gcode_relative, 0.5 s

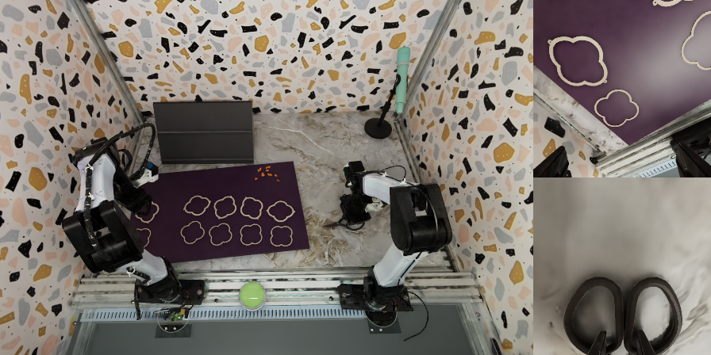R 254 -267 14, -1 0 -100, -95 -31 1, 22. L 214 419 159, -2 -1 -100, -50 -87 2, 80. Camera -199 -11 928, 56 4 -82, 3 -100 -2

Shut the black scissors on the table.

T1 G91 G1 X0.7 Y-5.8 Z19.2 A-0.1 B0.3 C-0.2 S27.6
T2 G91 G1 X0.0 Y0.0 Z0.0 A0.0 B0.0 C0.0 S79.5
